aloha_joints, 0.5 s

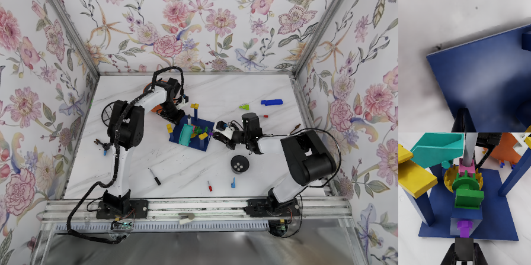R joints 18 93 32 21 -40 -39, 304 -85 66, 34 80 -50, 94 -31 14, 17. L joints -23 131 104 -60 12 11, 403 100 23, -4 -21 -98, -55 -81 20, 0. Camera -159 4 903, 50 -1 -87, -1 -100 0
[-0.396, 2.293, 1.812, -1.049, 0.218, 0.197, 0.00, 0.322, 1.621, 0.556, 0.360, -0.696, -0.678, 0.18]

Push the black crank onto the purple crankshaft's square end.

[-0.398, 2.353, 1.795, -0.994, 0.210, 0.196, 0.00, 0.387, 1.672, 0.585, 0.439, -0.642, -0.631, 0.00]
